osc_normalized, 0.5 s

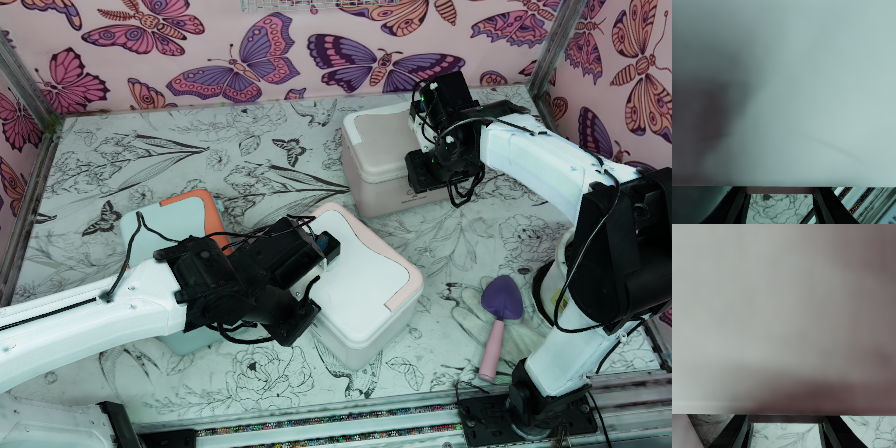R 389 -208 125, 41 8 -91, 20 -98 0, 43. L 159 31 131, 25 -32 -91, -78 -62 0, 43. Camera -128 5 782, 55 -6 -83, -10 -99 0

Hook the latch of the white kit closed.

[-0.017, -0.010, -0.004, -0.001, -0.004, 0.000, 0.34, -0.007, 0.010, -0.003, -0.011, -0.011, 0.008, 0.33]
